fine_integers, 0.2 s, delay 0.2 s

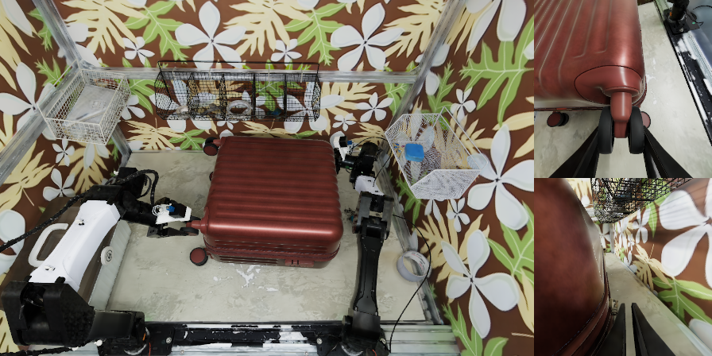R 624 -269 117, 31 95 -1, 95 -31 0, 7. L 262 174 207, 11 -72 -69, -97 6 -22, 46. Camera -110 -55 899, 62 0 -79, 0 -100 1
62376,-26863,11678,-14513,-10507,-14337,727,26234,17448,20746,16684,-19411,9318,4598

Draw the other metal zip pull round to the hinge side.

62297,-26833,11881,-14765,-10284,-14380,3149,26120,17104,20754,16488,-19337,9348,3486
